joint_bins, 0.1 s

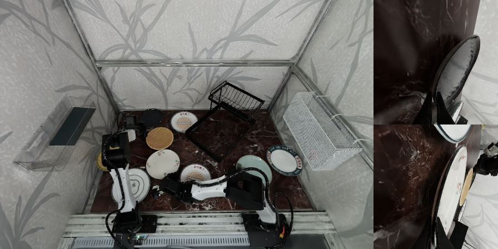R joints 76 122 71 3 36 -57, 220 157 31, 70 38 -60, 52 30 80, 7. L joints 8 127 80 3 14 -78, 560 347 22, 72 -14 -68, 67 -10 74, 6. Camera -120 65 883, 64 0 -77, -1 -100 0

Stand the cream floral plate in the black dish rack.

128 127 129 126 129 128 0 128 127 128 127 129 128 0
